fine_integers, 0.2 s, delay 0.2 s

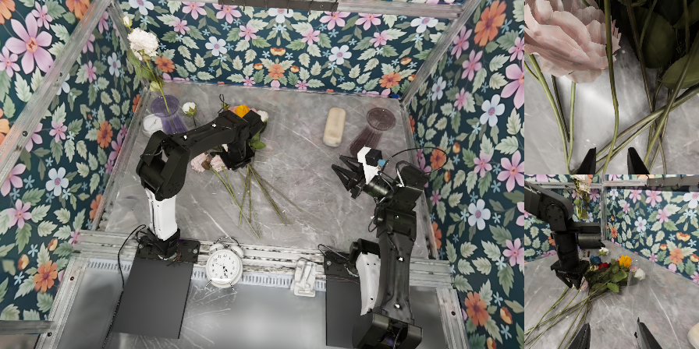R 219 -199 278, 61 78 -11, 79 -62 0, 35. L 294 109 77, 0 3 -100, 59 -80 -2, 26. Camera -183 -6 946, 46 3 -89, 8 -100 1
21862,-19859,27752,-17800,-8643,-15969,3540,29430,10916,7656,-29573,-9738,-171,2564

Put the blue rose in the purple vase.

21861,-19857,27759,-17792,-8659,-15943,3426,30472,11114,3464,-29338,-10514,-281,2600
